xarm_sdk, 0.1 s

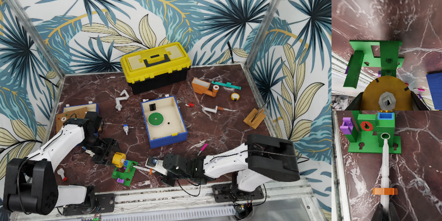R 100 24 39, 23 68 -70, 95 -32 -1, 10. L 157 191 86, -20 -47 -86, 94 -33 -4, 60. Camera -139 -7 882, 55 -3 -84, -8 -100 -1
right.set_servo_cartesian([100.3, 24.2, 39.5, -179.4, -45.8, 70.8])
right.set_gripper_position(91)
left.set_servo_cartesian([156.9, 191.3, 85.8, -177.5, 30.9, 71.9])
left.set_gripper_position(537)

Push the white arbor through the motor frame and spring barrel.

right.set_servo_cartesian([100.3, 24.2, 39.5, -179.5, -45.8, 70.8])
right.set_gripper_position(0)
left.set_servo_cartesian([157.9, 193.6, 74.9, -178.0, 30.5, 71.4])
left.set_gripper_position(166)
